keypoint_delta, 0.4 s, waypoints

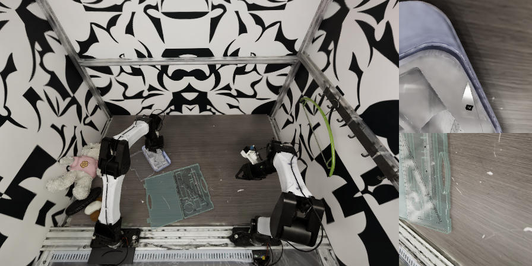R 188 735 336, -61 79 6, 78 58 24, 40. L -241 860 556, 10 100 0, 98 -10 20, 32. Camera 889, 0 78 62, 100 0 0

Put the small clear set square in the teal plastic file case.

R500500500497497499504502501 L501466496497500507506500509
